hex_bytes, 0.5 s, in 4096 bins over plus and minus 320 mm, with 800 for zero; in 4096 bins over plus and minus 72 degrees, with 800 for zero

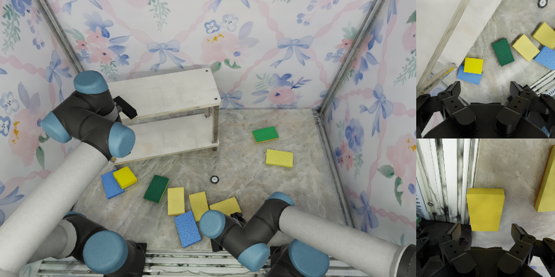R 126 963 231, 46 88 9, -19 0 98, 85. L -325 736 485, -3 100 -3, 73 0 -69, 85. Camera 1034, -2 82 57, 100 2 0

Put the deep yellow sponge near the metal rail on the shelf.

8347FB89780C7F380C007800800800800800800000
